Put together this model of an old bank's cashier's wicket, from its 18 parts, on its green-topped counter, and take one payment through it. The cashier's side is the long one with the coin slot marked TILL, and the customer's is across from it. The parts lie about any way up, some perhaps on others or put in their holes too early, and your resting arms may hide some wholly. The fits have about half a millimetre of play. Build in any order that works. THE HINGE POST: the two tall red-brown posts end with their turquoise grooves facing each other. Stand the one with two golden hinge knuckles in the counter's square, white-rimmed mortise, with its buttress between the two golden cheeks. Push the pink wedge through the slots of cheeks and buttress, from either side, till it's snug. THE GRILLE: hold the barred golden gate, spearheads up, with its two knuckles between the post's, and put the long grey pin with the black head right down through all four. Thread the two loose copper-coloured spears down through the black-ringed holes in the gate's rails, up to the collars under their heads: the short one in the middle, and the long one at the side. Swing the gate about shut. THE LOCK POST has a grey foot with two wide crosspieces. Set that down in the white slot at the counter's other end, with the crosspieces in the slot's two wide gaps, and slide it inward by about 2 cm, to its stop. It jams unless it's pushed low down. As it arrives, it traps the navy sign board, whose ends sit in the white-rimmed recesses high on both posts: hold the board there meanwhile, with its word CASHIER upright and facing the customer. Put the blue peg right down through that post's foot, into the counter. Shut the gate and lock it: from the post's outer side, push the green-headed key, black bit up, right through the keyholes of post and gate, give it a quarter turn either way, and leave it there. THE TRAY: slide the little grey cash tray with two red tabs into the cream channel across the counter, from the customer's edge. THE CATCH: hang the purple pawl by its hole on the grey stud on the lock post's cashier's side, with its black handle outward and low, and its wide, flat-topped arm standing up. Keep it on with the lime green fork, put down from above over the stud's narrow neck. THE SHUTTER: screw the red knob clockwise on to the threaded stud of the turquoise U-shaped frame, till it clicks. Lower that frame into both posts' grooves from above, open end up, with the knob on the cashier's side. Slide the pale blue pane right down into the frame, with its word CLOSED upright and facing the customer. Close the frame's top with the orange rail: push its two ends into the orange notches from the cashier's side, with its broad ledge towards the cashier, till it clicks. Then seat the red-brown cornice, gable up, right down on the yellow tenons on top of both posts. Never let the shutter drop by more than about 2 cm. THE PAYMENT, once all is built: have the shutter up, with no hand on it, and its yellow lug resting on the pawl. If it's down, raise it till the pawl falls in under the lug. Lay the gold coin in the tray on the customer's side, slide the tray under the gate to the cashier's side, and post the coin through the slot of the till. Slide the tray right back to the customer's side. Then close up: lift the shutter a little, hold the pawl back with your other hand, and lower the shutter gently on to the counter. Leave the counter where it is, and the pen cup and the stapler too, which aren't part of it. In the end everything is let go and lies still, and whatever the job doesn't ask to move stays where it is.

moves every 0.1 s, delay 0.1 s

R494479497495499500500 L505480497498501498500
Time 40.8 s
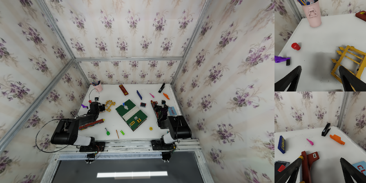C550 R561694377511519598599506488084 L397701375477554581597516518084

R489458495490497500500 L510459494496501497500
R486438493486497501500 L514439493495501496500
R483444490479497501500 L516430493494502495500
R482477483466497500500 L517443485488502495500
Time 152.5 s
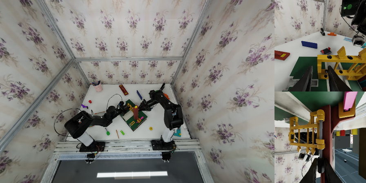C550 R501673344414542470532498405014 L479687363573520566567499426033

R500506500 L485494489
R500507500 L486487491
R500508500 L488487492502499499500
R500509500 L488491490
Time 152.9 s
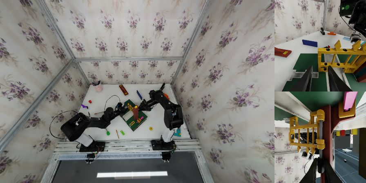C550 R501673344414542471532498405014 L475687360573519566567498426033

R499510500 L489493492
R499509500 L491496495
R499511500 L493499498
R499513500 L495500499
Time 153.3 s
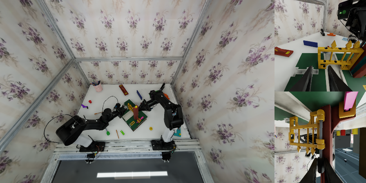C550 R501673344414541471531498405014 L472685358573518566568499426033

R499515500501498498490 L497499499
R499517500501498497490 L497499500
R498519500501498497490 L497498500
R498521500501498497490 L497498500
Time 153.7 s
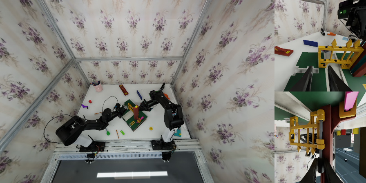C550 R501673344413540471531498405014 L472685357573519566568498426033

R499521500501498496490 L498498500
R499520500501497495490
R499516501502497496490
R499514501501498496490
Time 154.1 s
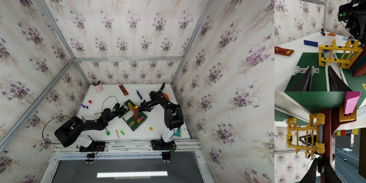C550 R501675344413540471531499405014 L471685357572519566568498427033

R499513501500498496490
R499513501500498496490
R499510501500498497490
R500505501
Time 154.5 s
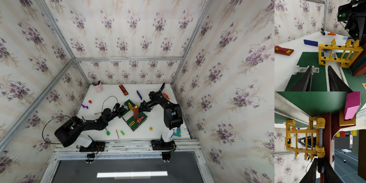C550 R500677344414542470532499405014 L471685357572519566568498427033

hold
hold
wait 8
R500501500500500499514 L489500511495495498500
R500501500500500499506 L479501522489490496500
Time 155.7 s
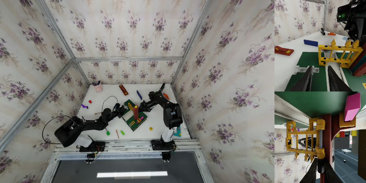C550 R500678344415543470533499406014 L471685358572519567568498427033

L480501522489490496500
R497493503501502505500 L480500524487489495500
R498492502501502505500 L477502525484488494500
R498492502501502505500 L481502520487490495500
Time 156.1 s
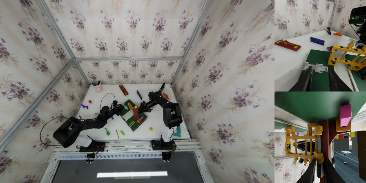C550 R501680344417547468534496406020 L463685364565524573576490436033

R505489504502501505500 L479503520486489494500
R512485507502501505500 L477505520484488493500
R517482509503500505511 L470505524482485492500
R519481510504500505511 L467504525481484491500
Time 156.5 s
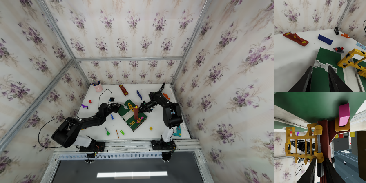C550 R503679344417546468534496406022 L455686371556530577583478448033

R516483510513498504506 L468506520480484490500
R512484509520496504500 L469508517479484490500
R510485511527495504500 L470510514479484490500
R510481513531494504500 L470510512480484489500
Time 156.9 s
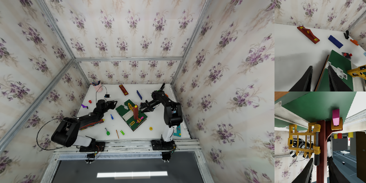C550 R507678344418547468536500407030 L444687378545539580588464468033

R511479515535495504500 L469511510480483489500
R511479518536495504500 L469513508479483489500
R511480520537495504500 L470513507479483489500
R511482521537494504500 L471514505479483489500
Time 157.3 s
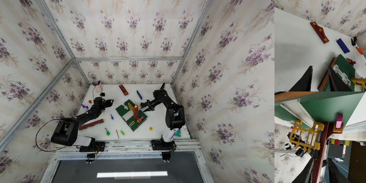C550 R511675345419554476542523412030 L432689382534549580586450494033

R512482521538494503500 L472517502479483489500
R512481522538494503500 L472521500478483489500
R513480522539494502500 L473522497477483489500
R513480522538494502500 L473521496478483489500
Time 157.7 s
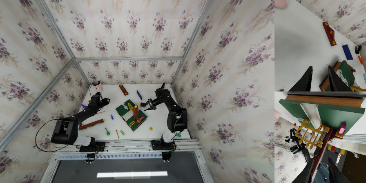C550 R514673348420558484546542422030 L423690383527558577581443514033

R514481522538494501500 L475519494478482489500
R515481522538494500500 L475519492478482489500
R515481522538494499500 L476519490478482489500
R516480522538494499500 L476519488478481489500
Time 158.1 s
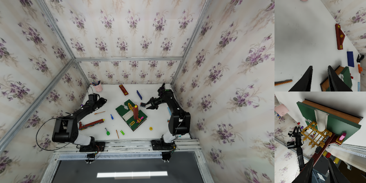C550 R519671351422563498551561440030 L413694382520569569569439540033

R516480522538494498500 L477519486478481489500
R517480522538494498500 L478519484478481489500
R518479522538494497500 L478518483478481489500
R518478522538493496500 L479517481478481489500
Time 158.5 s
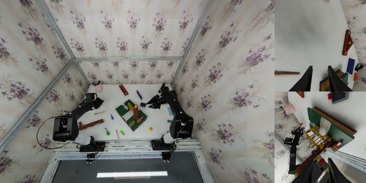C550 R524669354424564508555571456030 L406696379516577562555441559033

R519477523539493495500 L481516480478481489500
R520477522539493494500 L483515478477481489500
R521476522539494493500 L484515477477481489500
R522475522539494492500 L484514475477480489500
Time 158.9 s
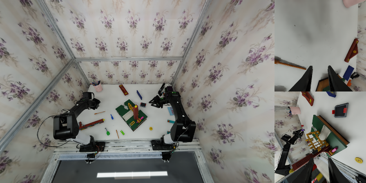C550 R530666357427565522562576480030 L399698375514585550535449578033

R523475522539494492500 L485514473477480489500
R525476522539494491500 L486513472477480489500
R518478519531495493500 L488511472477480489500
R510480516525495495500 L489510471477480489500
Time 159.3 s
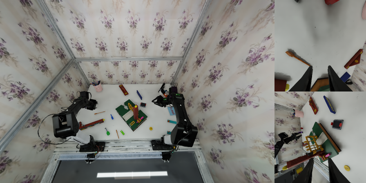C550 R536665360430563534567575497030 L393699371513591540517458589033

R504481514519496497500 L489508470477479489500
R503481513517497499500 L490508469476479489500
R503482512515498499500 L491506469476479489500
R502482512515498500500 L492506469476479489500
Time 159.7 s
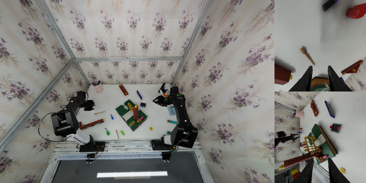C550 R538664361431563536569573504030 L388699366515595529496471596033

R501483511513498500500 L492504468476479490500
R501485509510499501500 L494504469476480490500
R500489506507499501500 L498504473479485491500
R500493504504500501500 L503508478483490493500
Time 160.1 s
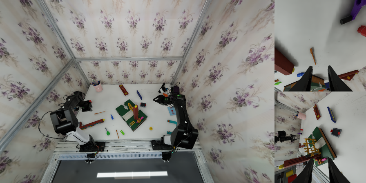C550 R538661363431560542569571512030 L383699361518597518474487596033

R499495502 L507512481487494495500
R499497501 L508514485489496496500
L508516486490497496500
L509518487490498497500
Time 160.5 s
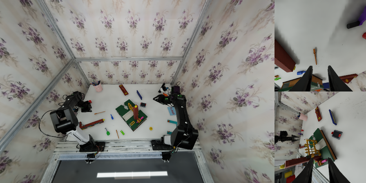C550 R538660364431558543569571515030 L383700359519597515470491595033

L509519488490498497500
L508517489491498497500
L507515488491499497500
L507512488491499497500
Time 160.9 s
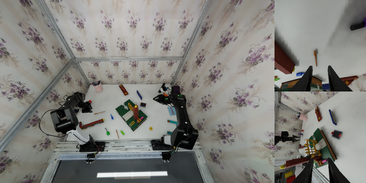C550 R538660364431558543569571514030 L383702359519597514469492595033

L507511488491499497500
L507511488491499497500
L507511488491499497500
L507509488492499498500
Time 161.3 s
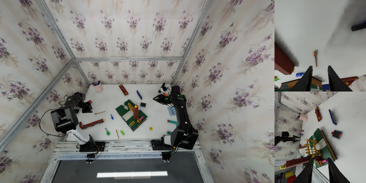C550 R538660364431558543568572514030 L383703359520597513468494595033

L506505490494500498500
L504501492496500499500
L501500495
L500500498
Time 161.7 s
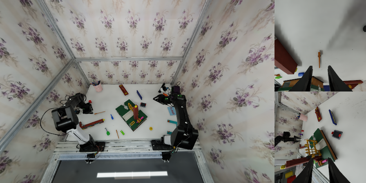C550 R538660364431558543568572514030 L385705356522597508468500595033

hold
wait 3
L502510502
L504520502500499501500
L505527503
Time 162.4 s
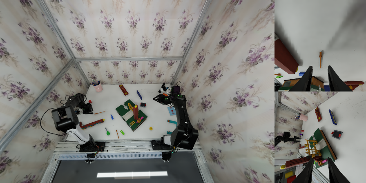C550 R538660364431558543568572514030 L386707356523597506468501595033

L504528506501500502500
L501522509503500503500
L499516509504500503500
L498512508504499503500
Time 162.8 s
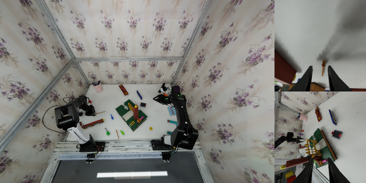C550 R538660364431558543568572514030 L388714355523597504468504595033

L497510508503499503500
L497507506503500502500
L497505505
L497502503
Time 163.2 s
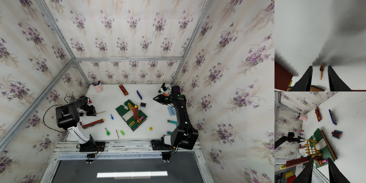C550 R538660364431558543569572513030 L388717356522597506468502595033

L498501503
L498501503501500501467
L498501502501500501467
L498501502501500501488
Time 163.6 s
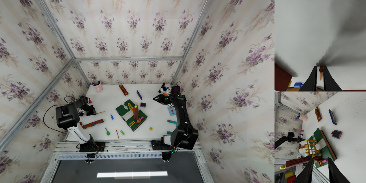C550 R538660364431558543569571513030 L388717357522597507468501595010

L498501501501500501494
L498501501501500501493
L498501501501500501493
L498492501
L498483501
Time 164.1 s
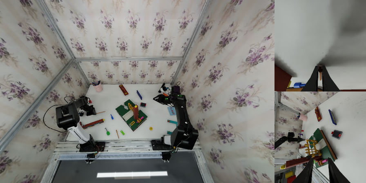C550 R538660364431558543569571513030 L388717357522597507468501595008

L498475500
L498467500
L499469501
L500475501
L501483499
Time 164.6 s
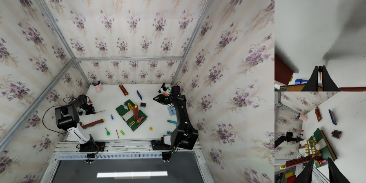C550 R538660364431558543569571513030 L388713357521598507468500595008

L501486499
L500486501
L500486502
L500487502
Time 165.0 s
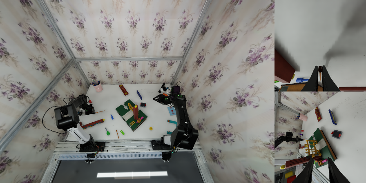C550 R538660364431558543569571513030 L388712357521598506468501595008

L501491501
L501496500
hold
hold
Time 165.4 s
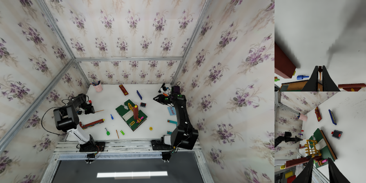C550 R538660364431558543569571513030 L388709357521598507468500595008

hold
hold
R486505498495496504500 L504497505504507502493
R472511497491493507500 L508494508508514503493
R474511497491494507500 L508494507508513503493
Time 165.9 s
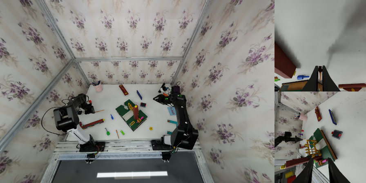C550 R537660364430558542568572514030 L388708357521598507470499595008

R468514497488492510500 L511492510511516504493
R466516497486492511500 L514494510512519504493
R457518495483489513500 L518494512514523504493
R453518493482488514500 L520494513514524504493
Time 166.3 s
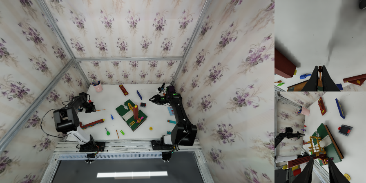C550 R528663362424557530563577512030 L391705360519597514486488598008

R453515492482488514500 L521492515515524503493
R453513491483488513500 L523492516515525502493
R452511491483488513500 L525491516515525502493
R451508491483488512500 L526491516516525501493
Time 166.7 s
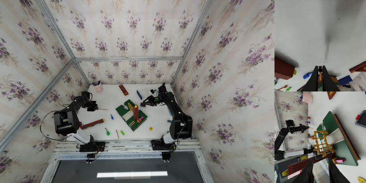C550 R514668359416553510554584507030 L398701364519596522509476597008

R465504495487492510500 L519494511512518501493
R480501498492496507500 L519493512513518501493
R492499500495500505500 L521491513513520501493
R495499501496500504500 L526488515515523501493
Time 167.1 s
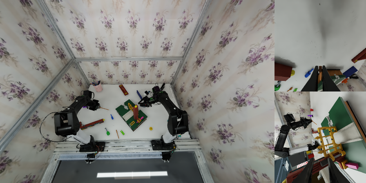C550 R504670357412548498548588502030 L404698367523593528527466590008

R496500501496500504500 L528485516517525500493
R496501500497499503500 L528482517518525500493
R497502500497499503500 L529480518520525500493
R498503500 L530478519520525501493
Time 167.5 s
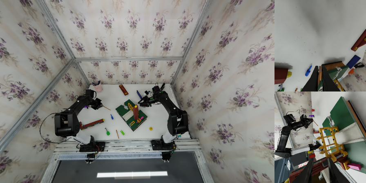C550 R503669357411546497545589501030 L412695370530589533549455575008

R498502500 L531476520521525501493
L530474519522524500493
L530471521523524500493
L530468521524524500493
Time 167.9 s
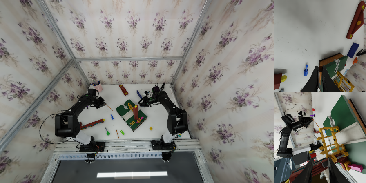C550 R503670357410544496544590500030 L421690372538584538564447556008

L532466521525525500493
L532465519525524500493
L532465518525524500493
L532463517526524499493
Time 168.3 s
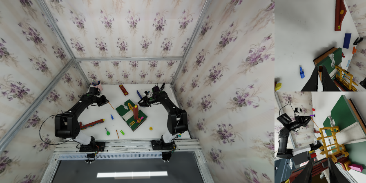C550 R503670357410544496544590500030 L429684375546578542574440531008

L532462516527524499493
L532461514527524499493
L532460513528523499493
L532458512528523499493
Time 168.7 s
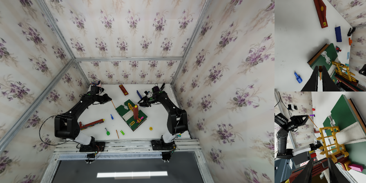C550 R503670357410544496544590500030 L437677377555571544578437504008

L532458511529523499493
L533457509529523499493
L533458507529523499493
L533457505530523498493
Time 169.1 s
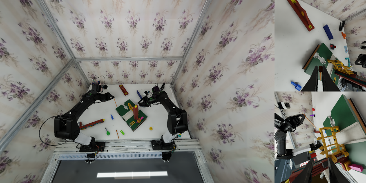C550 R503670357410544496544590500030 L445670378564563545576439477008

L532457504530523498493
L532457502530522498493
L533456501531522497493
L533457498531522497493
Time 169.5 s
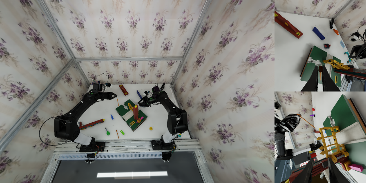C550 R503670357410544496544590500030 L452664377571556543570445455008

L532458497531522497493
L532458495531522497493
L533459493532523496493
L533461490531523496493
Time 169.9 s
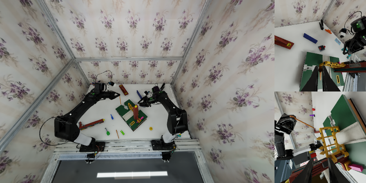C550 R503670357410544496544590500030 L460657375579547539559456432008

L533463488531523495493
L534465485531523495493
L534467483531523494493
L534471480530523494493
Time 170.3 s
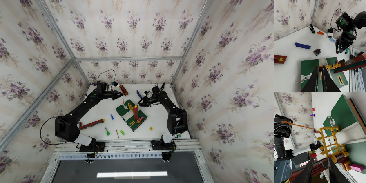C550 R503670357410544496544590500030 L469652371587539531543471415008

L532475480528522494493
L525480484523518494493
L520487486520515495493
L517493488517513495493
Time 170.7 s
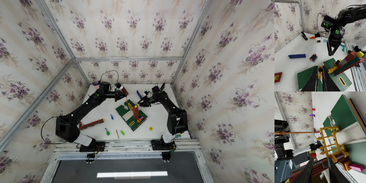C550 R503670357410544496544590500030 L478648366592532521526487404008

L516498488514512495493
L513500490511510496493
L509502494509507496493
L507504497508505497493
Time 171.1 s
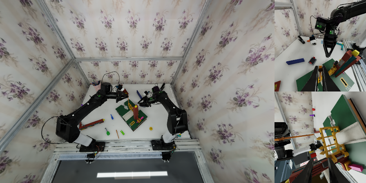C550 R503670357410544496544590500030 L481647363594529516518495402008

L506507498506504497493
L506507499506504497493
L505507499506504497493
L505506499506504497493
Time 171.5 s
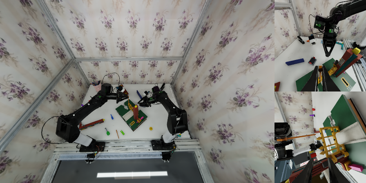C550 R503670357410544496544590500030 L481650363594529516518496402008

L505504500505503497493
L505501500505503497493
L505500500505503497493
L505501499504503497493
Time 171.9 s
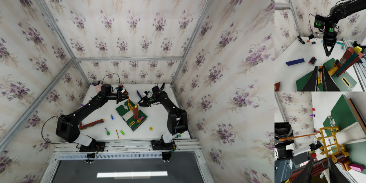C550 R503670357410544496544590500030 L481650363595528516517498402008

L505501499504503497493
L504501499504503498493
L503499500503502498493
L502499501502502499493
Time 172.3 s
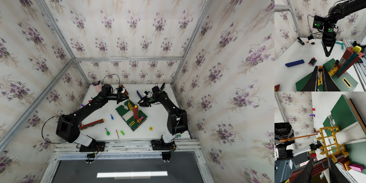C550 R503670357410544496544590499030 L482651363595527515516500401008

hold
hold
hold
hold
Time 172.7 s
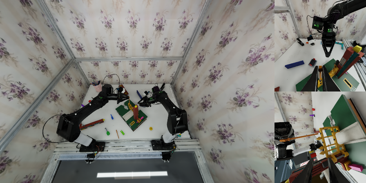C550 R503670357410544496544590499030 L482651363596526514514501401008

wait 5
L500499501499498499493
L500500501497497499493
L499500502497495499493
L499501502497494499493
L499505502498495499493
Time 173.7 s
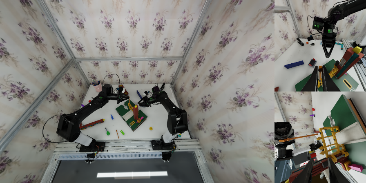C550 R503670357410544496544590500030 L483651363596525515516498401008

L498508501499495500493
L498509501500496500493
L498510501500497500493
L498511501501497499493
